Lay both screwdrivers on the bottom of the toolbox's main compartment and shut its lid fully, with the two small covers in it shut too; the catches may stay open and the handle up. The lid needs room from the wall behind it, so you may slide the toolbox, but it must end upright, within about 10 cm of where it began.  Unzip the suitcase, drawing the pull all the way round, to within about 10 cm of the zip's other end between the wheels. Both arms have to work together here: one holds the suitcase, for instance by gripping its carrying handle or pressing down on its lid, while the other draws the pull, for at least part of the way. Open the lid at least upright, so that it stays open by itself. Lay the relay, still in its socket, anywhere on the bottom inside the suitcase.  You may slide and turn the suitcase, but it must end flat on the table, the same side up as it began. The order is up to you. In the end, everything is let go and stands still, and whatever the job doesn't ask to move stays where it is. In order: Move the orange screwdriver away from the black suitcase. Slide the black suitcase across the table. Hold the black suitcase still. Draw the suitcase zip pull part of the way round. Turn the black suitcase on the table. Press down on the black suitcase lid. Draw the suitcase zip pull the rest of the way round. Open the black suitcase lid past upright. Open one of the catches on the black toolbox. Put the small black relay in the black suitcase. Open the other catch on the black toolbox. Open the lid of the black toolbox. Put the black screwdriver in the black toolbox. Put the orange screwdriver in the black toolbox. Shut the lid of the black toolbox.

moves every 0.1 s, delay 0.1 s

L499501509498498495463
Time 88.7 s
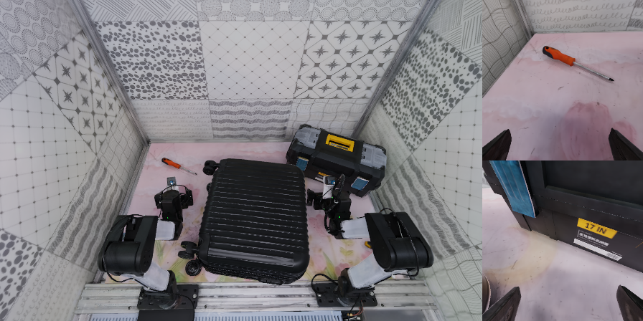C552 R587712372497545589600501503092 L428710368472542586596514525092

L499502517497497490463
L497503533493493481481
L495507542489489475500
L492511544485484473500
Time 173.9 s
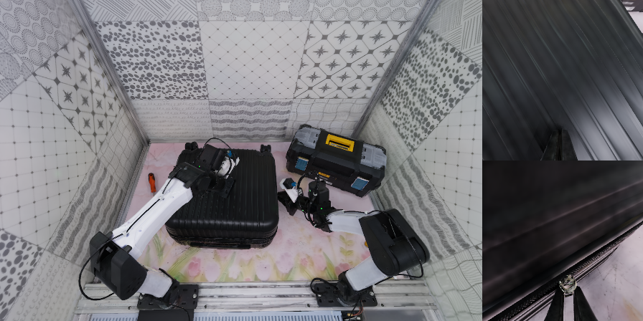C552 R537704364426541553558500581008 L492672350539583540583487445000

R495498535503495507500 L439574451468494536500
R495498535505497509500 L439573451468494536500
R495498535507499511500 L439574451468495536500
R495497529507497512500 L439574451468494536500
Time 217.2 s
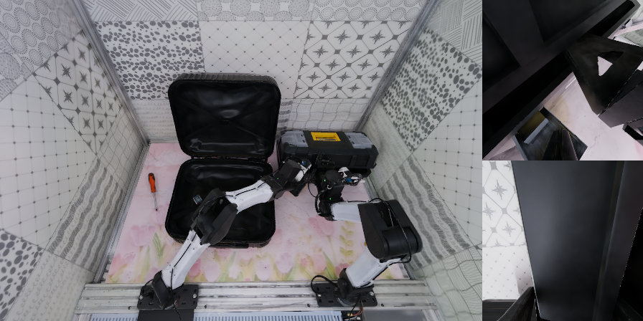C552 R583683393509507599499600493064 L566703377563559551565497424000

R498488502509497499500 L453647404459514540500
R498488499506498500500 L453647404459514541500
R498488499506498500500 L453647404459514541500
R498489499506498500500 L453647404459514540500
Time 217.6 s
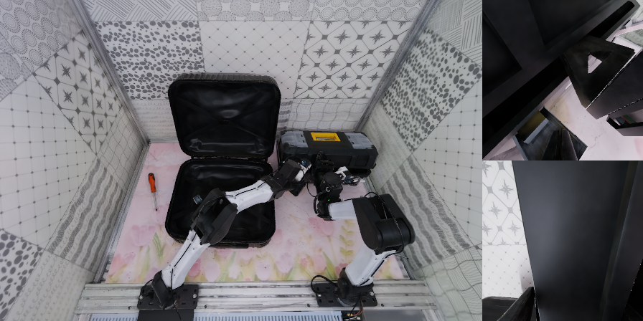C552 R583683394509502600499600498064 L566703377563559551565497424000

R497488499506497500500 L453647404459514540500
R498489499505498500500 L453647404459514540500
R498491499504498500500 L453646405459514540500
R498493499503498500500 L453645406459514540500
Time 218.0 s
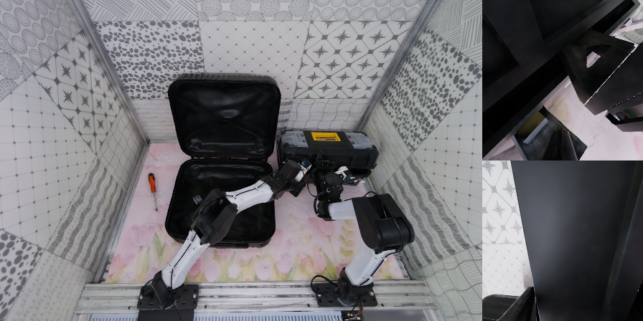C552 R583682394508499600500600501064 L566703377563560550564497423000

R498495499 L453644407460514540500
R498496499 L453644407460513540500
R498497499 L453644407460513540500
R498498499 L453644407460513540500
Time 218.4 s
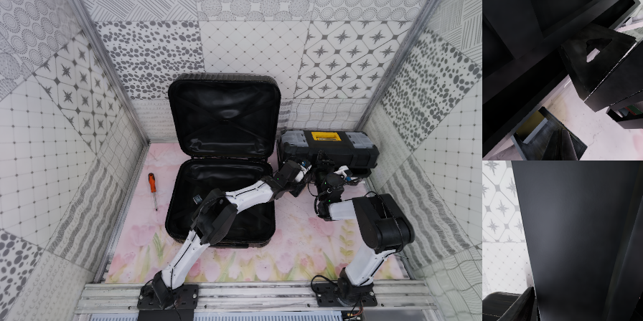C552 R583681394507498600500600502064 L566703377563560550564497423000

R498498500 L453644407460514540500
R498498500 L453644407460514540500
R498498500 L453644407460513540500
R499498500 L453644407460513540500
R499498500 L453644407460513540500
R499498500 L453644407460514540500
R499498500 L453644407460514540500
R499498500 L453644407460513540500
L453644407460513540500
L453644407460513540500
L453644407460513540500
R500498500 L453644408460513540500
R499489503501499500500 L471589444476508524500
R498480507501497500500 L489533480491503509500
R498469513502496500500 L494509489495502505500
R497462518503495500500 L498490498498500503500
R498456523503497500500 L488468489498501503500
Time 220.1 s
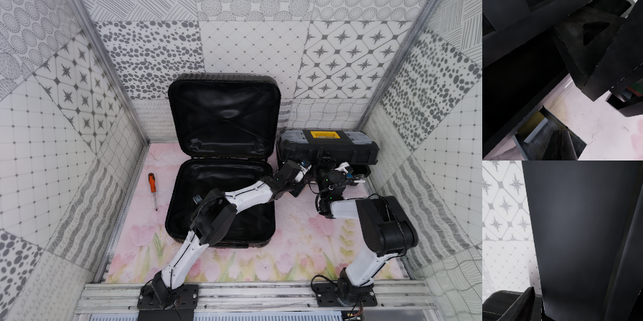C552 R583673397504495600500600505064 L565703376562561549564497423000

R498456527501498499500 L478445482
R499460534498499499500 L461428481498499502540
R499466539495499499500 L449417484499496501540
R500473544491500500500 L431440497496491504540
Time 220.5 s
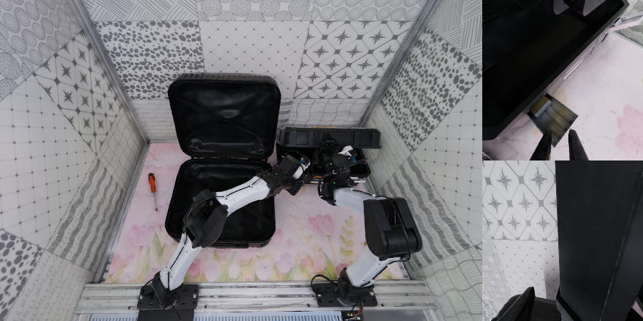C552 R582658406502491600500600509064 L558686370561564548564497423039

R500479549489500500500 L417473507492487508516
R501486552486500500500 L404504514487484512508
R502493552484500500500 L401517513485482513500
R501500549483500501500 L403513506486482511500
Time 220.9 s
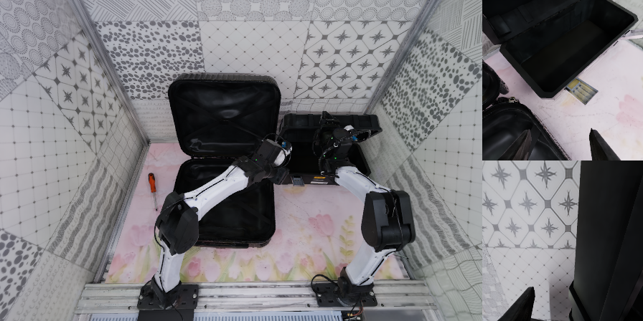C552 R582648420502497600501600503064 L535677373551570550573496432054

R501504546483500501500 L407503501488482509500
R501509542484501501500 L407496499490481507500
R502511539485501501500 L406496500491480506500
R502513535486501501500 L406500499492479506500
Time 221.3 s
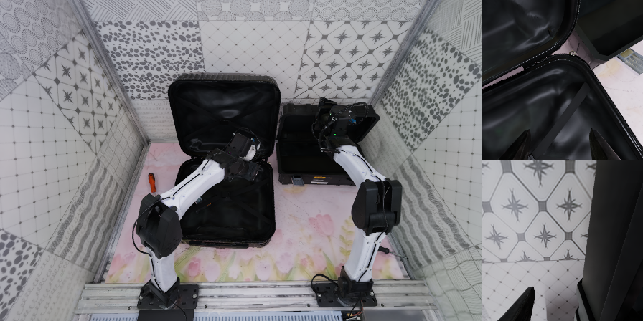C552 R582644436502510600501600490064 L502679375532581548587495451054

R502515531487501501500 L406502499492478505500
R502515523489501501500 L408503500494477504500
R502515517490501501500 L408501501495477503500
R501513504492501501500 L409500502497476503500
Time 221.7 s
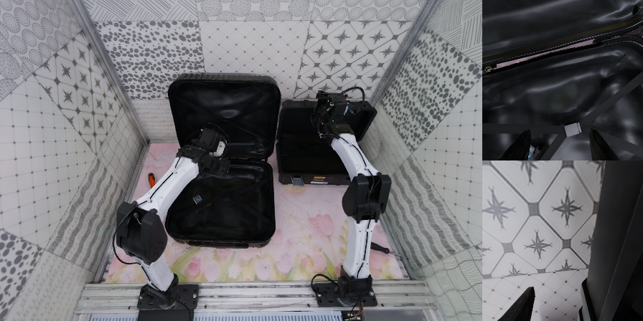C552 R582644444501517598501598483064 L472679376517586548597496475054

R501511494494501501500 L410499503499476503500
R501508477495502501500 L411499501500475502500
R502506462495502501500 L411498501501475502500
R512513446488504500491 L410497499503475502500
